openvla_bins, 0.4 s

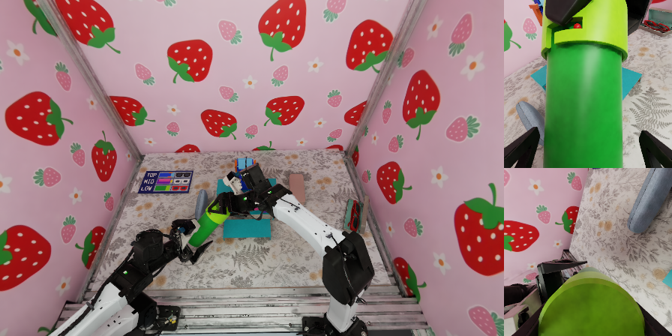R -112 145 756, -83 34 44, 53 28 80, 75. L -178 222 765, 65 -28 71, 66 67 -34, 96. Camera 900, -2 -65 -76

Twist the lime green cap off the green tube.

128 128 128 128 128 128 88 131 129 134 125 127 129 254
